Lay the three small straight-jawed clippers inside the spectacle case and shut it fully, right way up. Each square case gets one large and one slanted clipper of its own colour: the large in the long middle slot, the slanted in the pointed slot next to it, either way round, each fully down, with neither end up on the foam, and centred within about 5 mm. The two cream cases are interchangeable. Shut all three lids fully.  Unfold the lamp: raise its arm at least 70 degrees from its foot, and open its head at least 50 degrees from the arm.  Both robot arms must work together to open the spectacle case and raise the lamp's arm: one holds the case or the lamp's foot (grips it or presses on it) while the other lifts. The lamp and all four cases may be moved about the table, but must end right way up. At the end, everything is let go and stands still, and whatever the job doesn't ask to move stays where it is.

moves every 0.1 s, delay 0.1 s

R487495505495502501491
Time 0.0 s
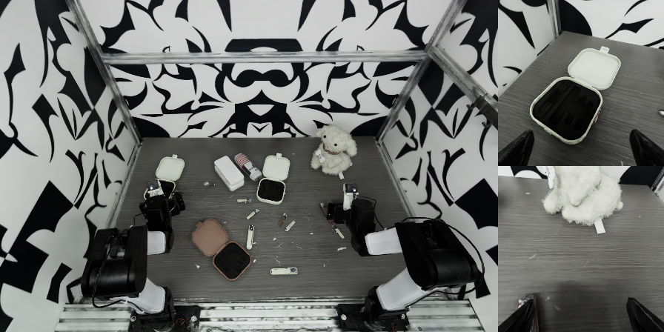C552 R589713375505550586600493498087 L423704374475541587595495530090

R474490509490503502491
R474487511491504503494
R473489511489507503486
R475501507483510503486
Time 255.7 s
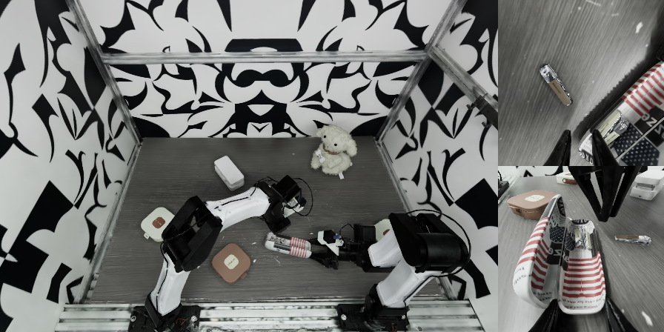C552 R552720331410535525527502596043 L528713350522597512555498416018

L518487529511469490507
L517487528511470490507
L516486524510477490500
L515486522510482491500
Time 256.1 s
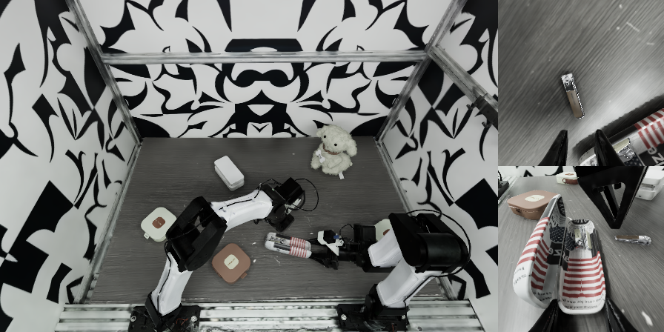C552 R552720331410535525527502596043 L529715354520596520572500430024

L515487520509485491500
L514489519509487492500
L514490517508488492500
L514490517509488492500
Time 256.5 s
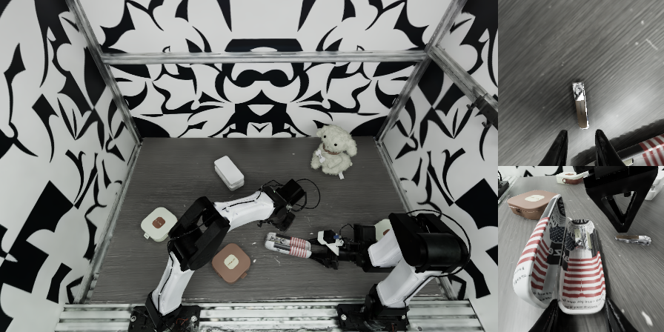C552 R552720331410535525527502596043 L530717356518595524580500440024

L514487516509490492500
L514485515508493492500
L514482514508495492500
L514482514508496493500
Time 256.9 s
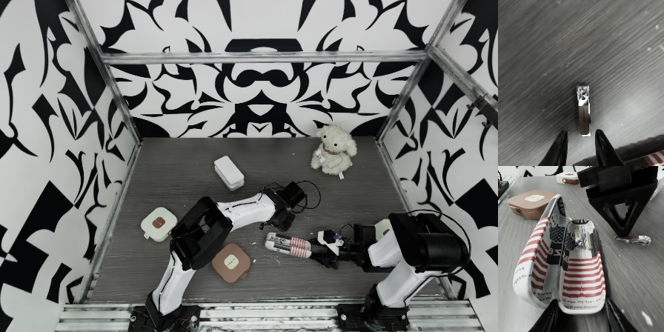C552 R552720331410535525527502596043 L530718356518595526582500443024

L513482513508497493500
L513482513507497493500
L512483511506498494500
L509485508505499495500
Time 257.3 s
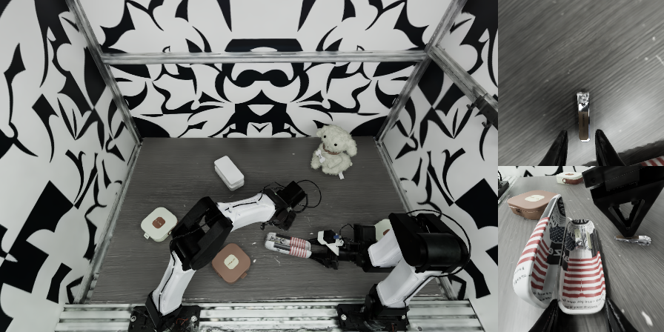C552 R552720331410535525527502596043 L532717358520593530584500445024

L507486506504499496500
L506487504503500497500
L504488503
L503489503
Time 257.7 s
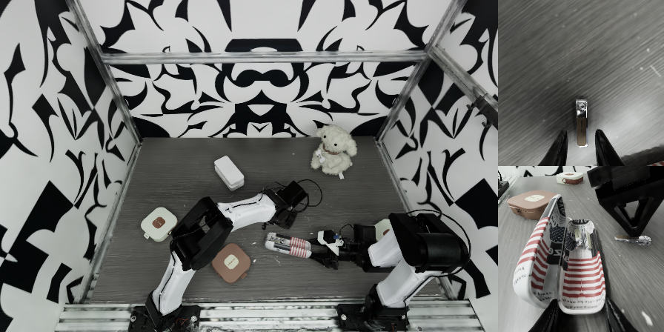C552 R552720331410535525527502596043 L533716359521592532584499446024

L502491502
L500493501
L500496500
hold
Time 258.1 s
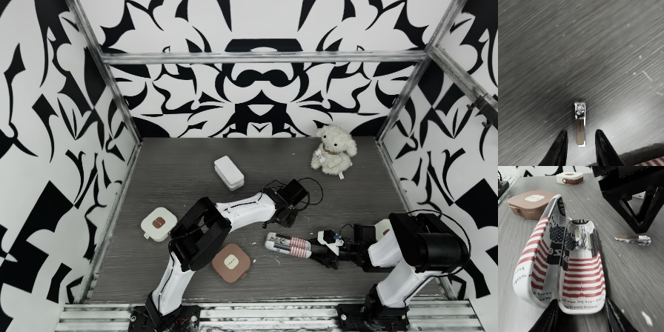C552 R552720331410535525527502596043 L533714359523592533584499446024

hold
L499501499
L499501499
L499501499
hold
L499501499
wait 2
L498507500
L498511501
L497515502
L497518502
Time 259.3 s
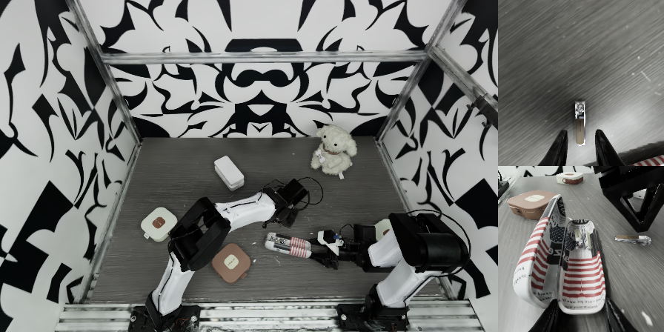C552 R552720331410535525527502596043 L534714360523591533584498446024

L496521500
L497523499
L497524499
L497525499
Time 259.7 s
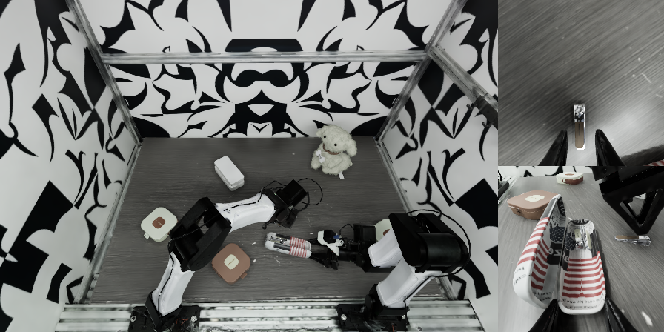C552 R552720331410535525527502596043 L534715360524591534584498446024

L496526499
L495525498498500502500
L495524498498500503500
L495524498497500503500
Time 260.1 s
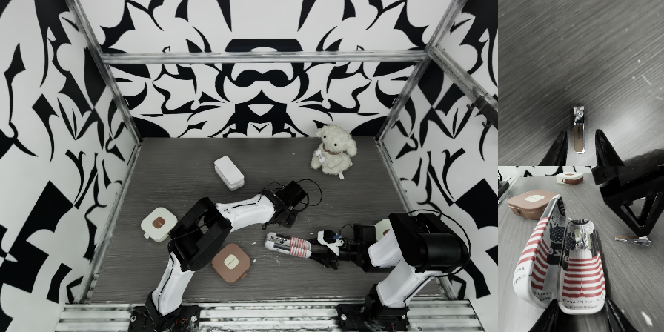C552 R552720331410535525527502596043 L534716360525590535584498446024

L495523498497500503500
L495523498497500503500
L495521498498500503500
L495515498
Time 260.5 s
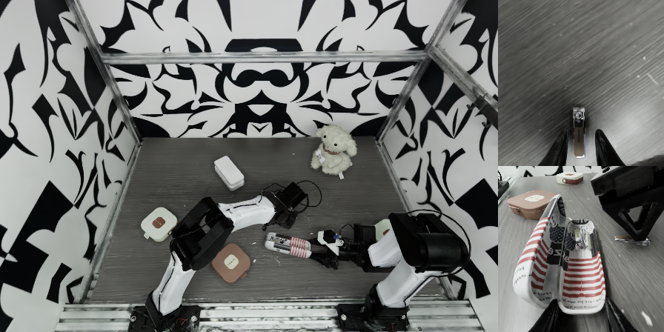C552 R552720331410535525527502596043 L533720359523591533584499446024

L498506500
hold
hold
hold
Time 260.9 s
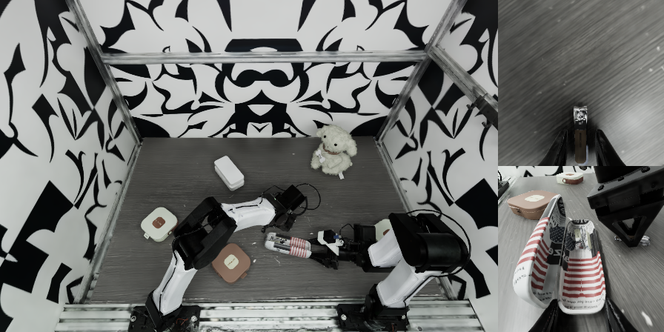C552 R552720331410535525527502596043 L533722359523592533584499446024

hold
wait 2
L500499500500500500476
L500500500500500500476
L500499500500500500491
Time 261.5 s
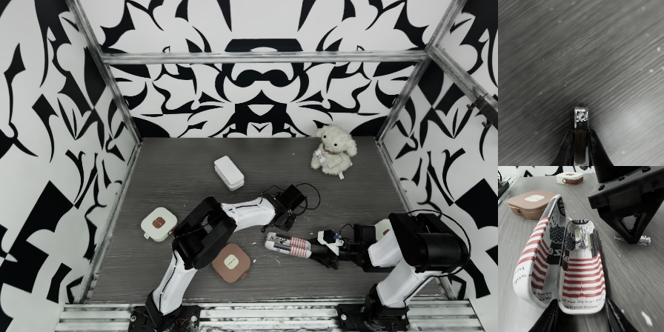C552 R552720331410535525527502596043 L533722359523592533584499446011

L500499500500500500491
L500499500500500500491
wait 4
L499489497499505501490
L499479495499509502490
L498477491498516502490
L499476488497521502490
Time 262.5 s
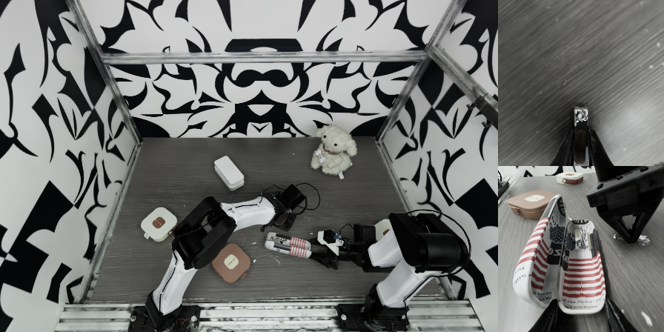C552 R552720331410535525527502596043 L532721358522593529579501439011

L500475486498525501490
L501474486498527500490
L502474486499528499490
L502475485499528499490
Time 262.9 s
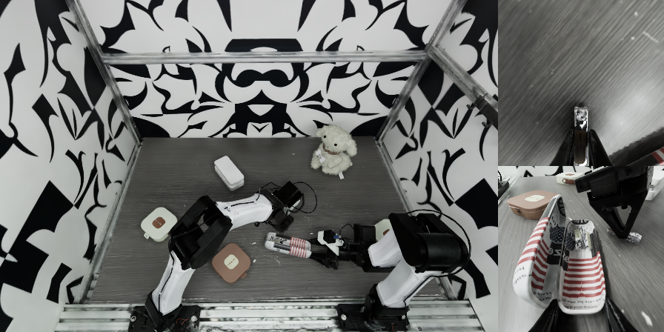C552 R552720331410535525527502596043 L530719355524595520562501422011

L502476484499528498490
L502477483499528498490
L502477483499529497490
L502477483499529496490
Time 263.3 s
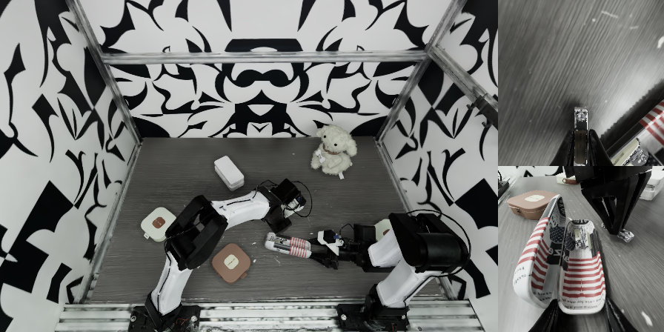C552 R552720331410535525527502596043 L530717351527596511540499408011

L502477483500529495490
L502476482500529494490
L502476481500529493490
L501478480499529493490
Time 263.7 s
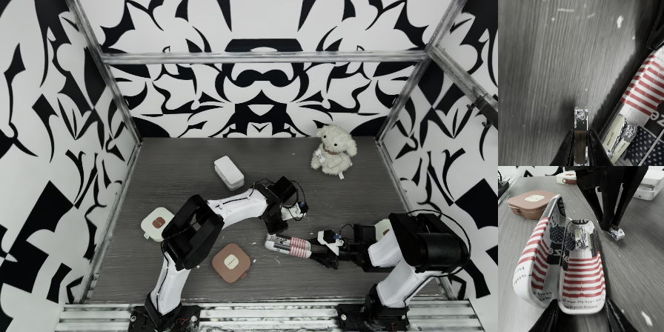C552 R552720331410535525527502596043 L529715349531595504518499402011

L499480479499529493490
L499481478499529493490
L499484478499527492490
L499488478499526492490
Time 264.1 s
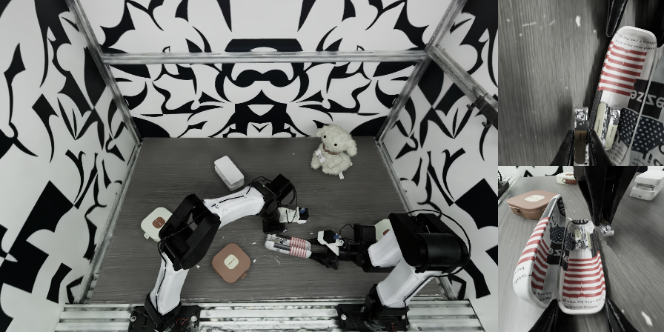C552 R552720331410535525527502596043 L529713346534594495492498400011

L500495482499519493490
L500500486499512495490
L502498490498507495490
L504497490499504495490
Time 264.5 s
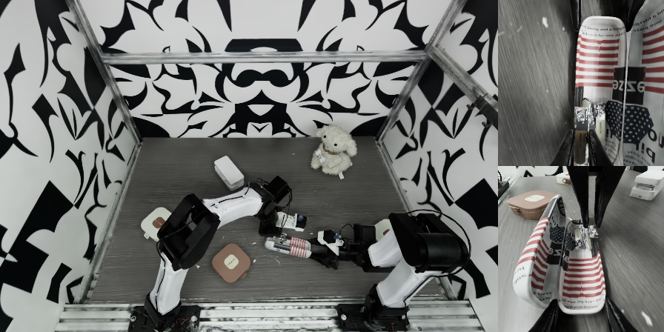C552 R552720331410535525527502596043 L527716342535593490478498403011

L505496490499503495490
L504497487499502496490
L505494488499502495490
L504496489499502496490
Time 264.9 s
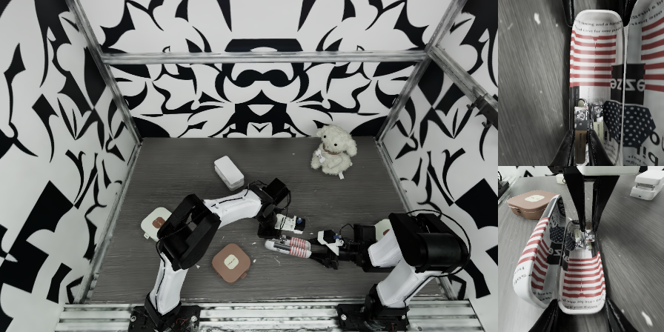C552 R552720331410535525527502596043 L527717342536593490477499403011

L504499488498502496490
L503500488498502497490
L503500488497502498490
L501500487496502499490
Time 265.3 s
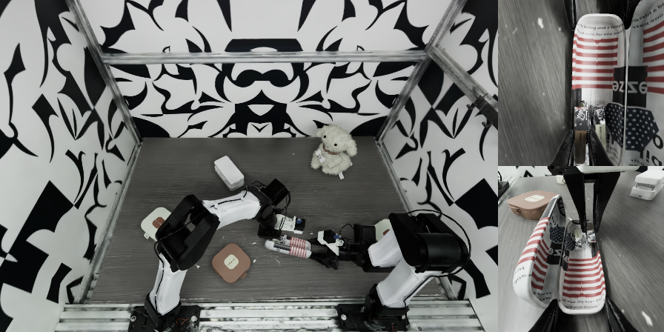C552 R552720331410535524527502596043 L528717342538592491477501403011

L501499487497502499490
L501499487497502499490
L502498487497502499490
L501498488496502499490
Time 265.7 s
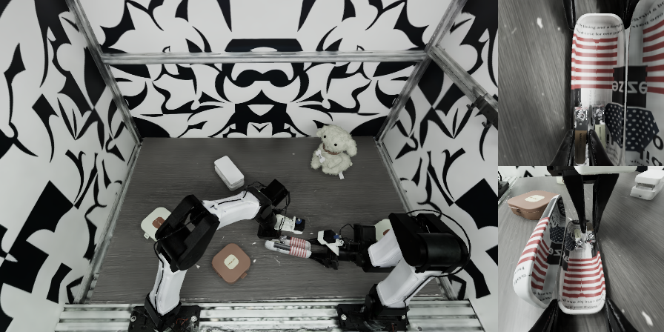C552 R552720331410535524527502596043 L528717342539592492477501403011

L501499489496501500490
L501497493
L500497499
L500497501
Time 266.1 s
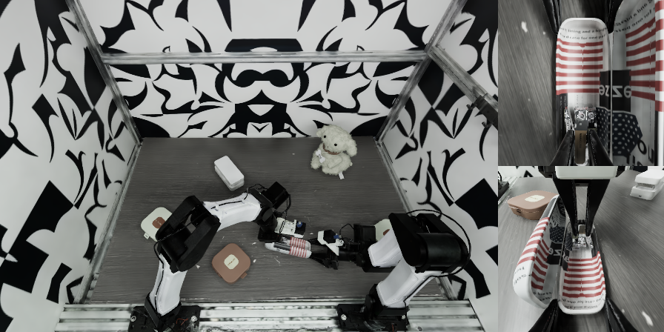C552 R552720331410535524527502596043 L528718338538592487475497403011

L500497502
L500497502
L500497503
L500497503
L501497503
L501497503
L501497503
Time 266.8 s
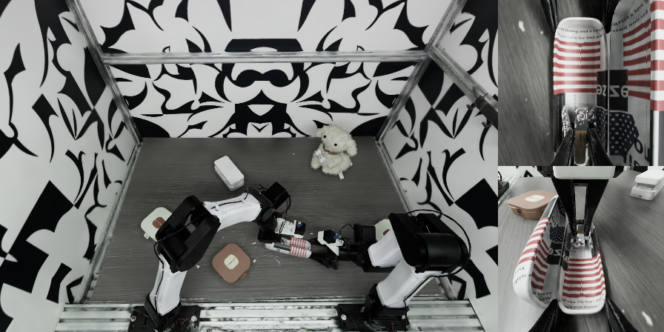C552 R552720331410535524527502596043 L528718338538592487475496403011

L501497503
L501497503502500499514
L502497503502500499507
L502498503502500499505
L501499503
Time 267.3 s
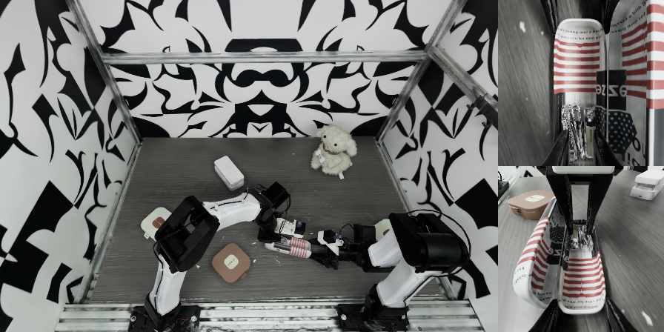C552 R552720331410535524527502596043 L528717338538591487475497403018

L501500503
L501500502
L501500502
L501492504
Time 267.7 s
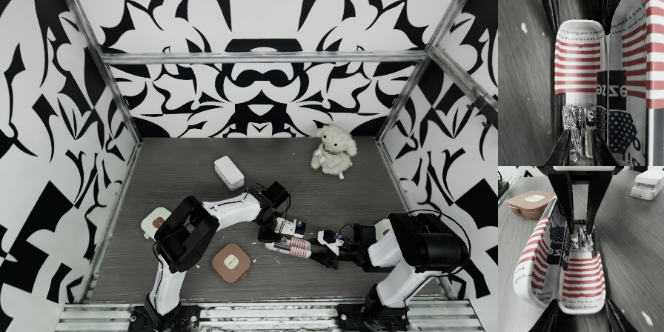C552 R552720331410535524527502596043 L528717339539591488475497403018

L500485506
L500473507
L499465505
L496462503
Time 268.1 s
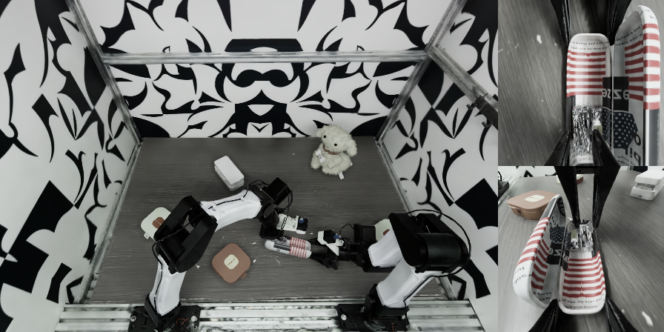C552 R552720331410535524527502596043 L530710341541591490475500403018

L493462501498500502500
L491473483496501502492
L489483466495502501492
L490493462495502501500
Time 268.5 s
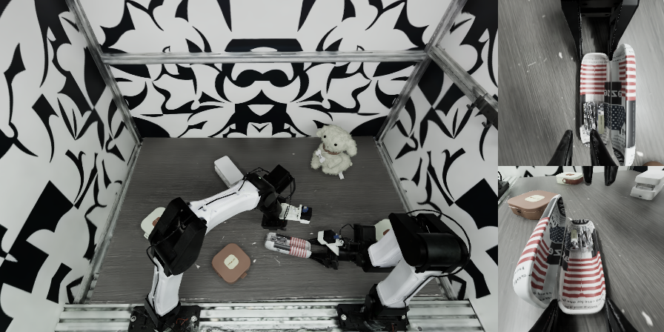C552 R552720331410535524527502596043 L530697340543590492476503403010

L492502454494502500500
L495507452494501498500
L495509452494501497500
L500515466495500496490
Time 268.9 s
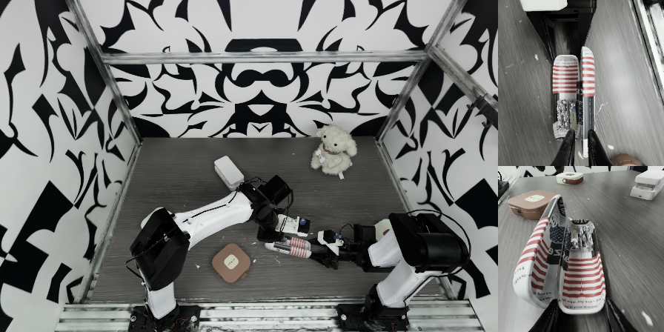C552 R552720331410535524527502596043 L526697325543589488474500404006

L504521481497500496490
L505529492497499497500
L504532495497500498500
L505531496497501499500
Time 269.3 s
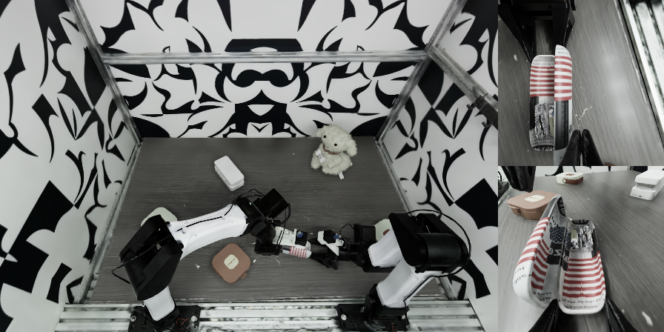C552 R552720331410535524527502596043 L527703323546588489475501403000

L505533496497501499500
L503529495496501500500
L501524494496501501500
L503512501496501501500
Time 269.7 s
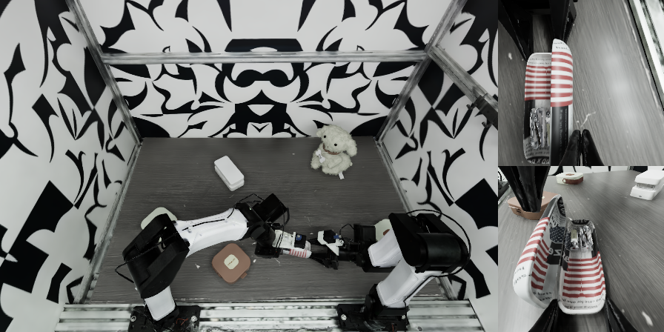C552 R552720331410535524527502596043 L527707324547588489475502403000

L504506509496500501500
L505504515496501502500
L505503519496501502500
L503508520496501502500
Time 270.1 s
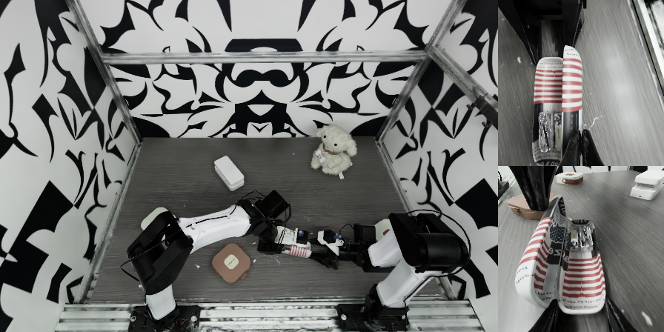C552 R552720331410535525527502596043 L530704328548587490476502403000

L501514519496502503500
L500520514495503503500
L500523510495503503500
L500522506495503503500
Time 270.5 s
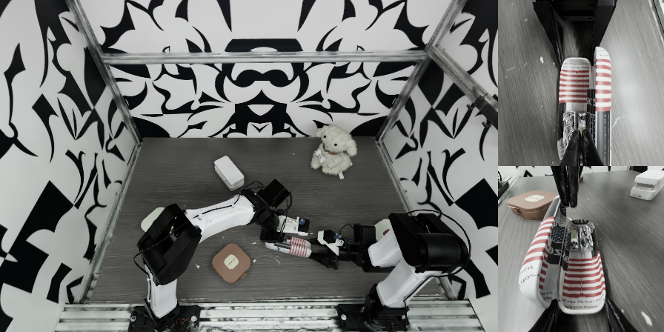C552 R552720331410535525527502596043 L531706336548587491477502403000

L500522503495503502500
L500520501496503502500
L500520500496503502500
L501518500496503501500
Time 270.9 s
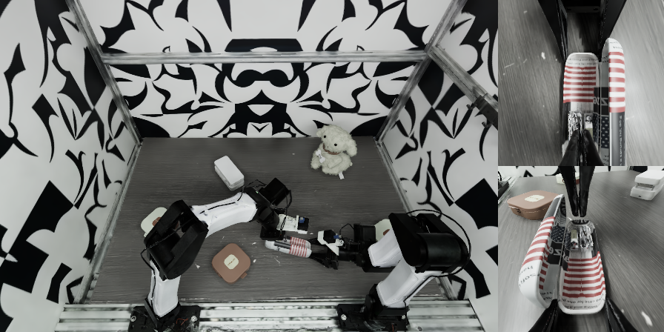C552 R552720331410535525527502596043 L531709337547588490476501403000

L501518501496502501500
L501519501496502500500
L501520502497502500500
L502518500497502500500
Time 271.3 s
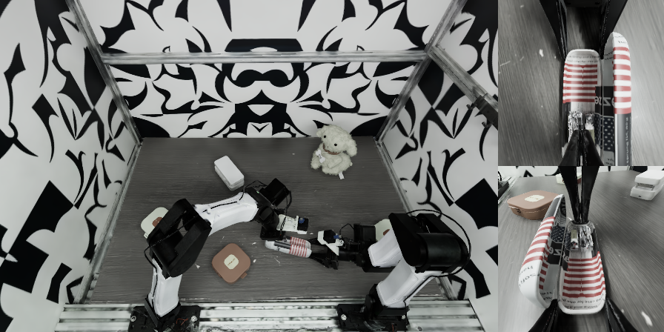C552 R552720331410535525527502596043 L531710338547588489476501403000

L501516499497502500500
L500515498497502501500
L499515497496502501500
L499515496496502501500
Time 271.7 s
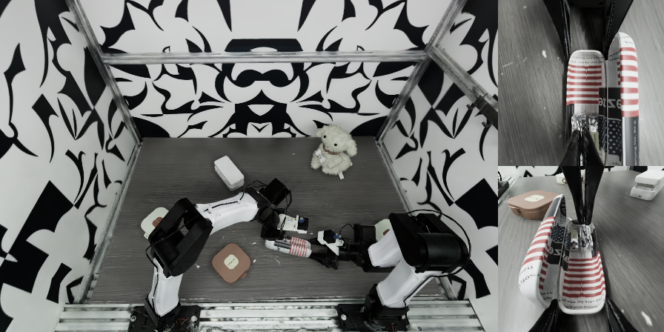C552 R552720331410535525527502596043 L532711339547588489476501403000

L499515497496502501500
L499513497497502501500
L499508498
L500503498
